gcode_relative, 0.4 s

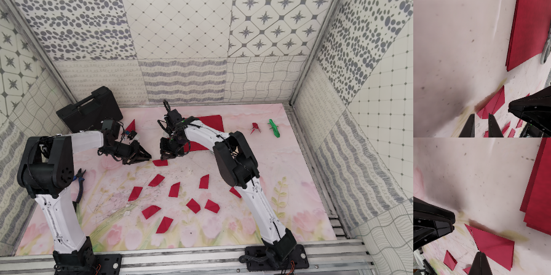R 389 95 36, -7 61 -79, 11 -78 -62, 0. L 397 163 28, 11 -73 -68, 9 -67 73, 15. Camera -106 -68 794, 62 -3 -79, -5 -100 0

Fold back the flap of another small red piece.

T1 G91 G1 X-0.2 Y-0.5 Z-1.1
T2 G91 G1 X-0.9 Y-0.3 Z-0.5 A-0.2 B0.2 C0.0 S16.0
